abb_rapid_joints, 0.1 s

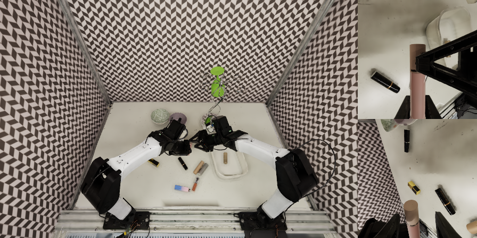R joints 30 97 64 -15 -35 61, 325 -4 135, 18 77 -61, -20 -57 -79, 49. L joints -38 89 66 -35 16 -33, 278 28 137, 22 -53 -82, -22 -85 49, 17. Camera -115 70 877, 63 0 -78, 0 -100 0
T_ROB_R: MoveAbsJ [30.0,96.8,63.7,-14.6,-35.3,60.9], vmax, fine, tool0;
T_ROB_R: g_MoveTo 49.2;
T_ROB_L: MoveAbsJ [-38.4,89.0,66.3,-35.4,16.3,-33.4], vmax, fine, tool0;
T_ROB_L: g_MoveTo 17.2;

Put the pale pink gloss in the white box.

T_ROB_R: MoveAbsJ [30.8,99.4,65.5,-11.3,-34.3,62.2], vmax, fine, tool0;
T_ROB_L: g_MoveTo 0.0;
